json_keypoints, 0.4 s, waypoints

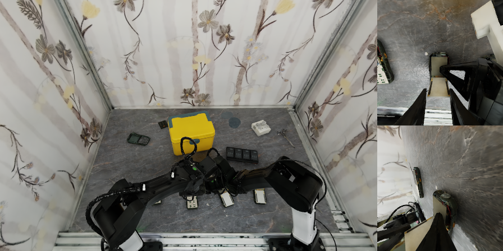R 240 74 27, -1 82 -57, 4 -57 -82, 0. L 214 87 80, 17 1 -98, 6 -100 0, 40. Camera -100 94 904, 63 0 -78, -2 -100 -2
{"right": {"points": [240.9, -24.5, 95.5, 239.2, 79.7, 35.1, 240.1, 68.3, 18.7]}, "left": {"points": [192.7, 85.8, 198.4, 215.3, 57.0, 80.3, 211.9, 116.9, 80.2]}}

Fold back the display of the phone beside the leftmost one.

{"right": {"points": [237.2, -29.1, 88.0, 234.0, 72.6, 23.5, 234.3, 60.5, 7.6]}, "left": {"points": [192.9, 85.8, 198.9, 215.3, 50.0, 80.7, 211.2, 123.0, 80.5]}}
